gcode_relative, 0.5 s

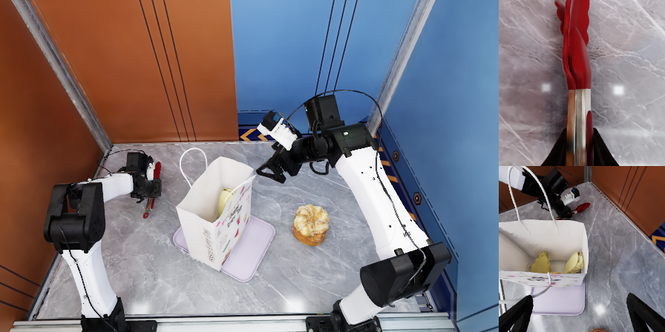R 334 -111 347, 36 69 -62, 88 -47 -1, 94. L 477 309 25, 48 3 -87, 3 -100 -1, 19. Camera -141 -59 863, 66 0 -75, -2 -100 -1

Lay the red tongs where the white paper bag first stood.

T2 G91 G1 X0.1 Y0.1 Z-0.1 A0.2 B0.2 C0.0 S0.0
